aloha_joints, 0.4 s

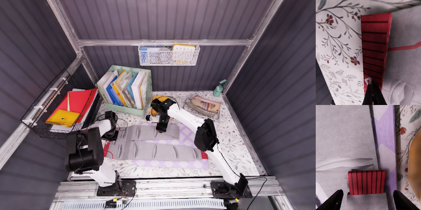R joints 45 147 139 -78 -3 -33, 355 60 58, 0 9 -100, 98 -21 -2, 73. L joints 12 97 52 -39 -22 16, 274 424 28, 1 38 -93, -4 -93 -38, 0. Camera -44 80 798, 63 1 -78, 1 -100 0
[0.211, 1.696, 0.913, -0.673, -0.382, 0.271, 0.00, 0.782, 2.563, 2.428, -1.364, -0.048, -0.581, 0.85]

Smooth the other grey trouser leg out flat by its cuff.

[0.208, 1.702, 0.877, -0.650, -0.373, 0.265, 0.00, 0.787, 2.563, 2.389, -1.323, -0.043, -0.561, 0.74]
